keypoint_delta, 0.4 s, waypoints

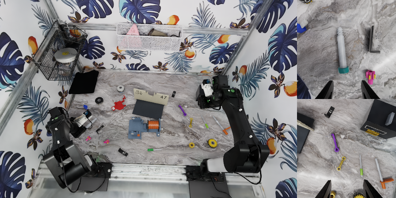R 322 717 465, -7 91 42, 99 0 15, 49. L -372 851 370, 10 92 38, 74 18 -64, 43. Camera 936, 2 83 56, 100 -2 0

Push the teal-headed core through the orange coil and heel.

R500500500495499499504500500 L468526487508495506508504493
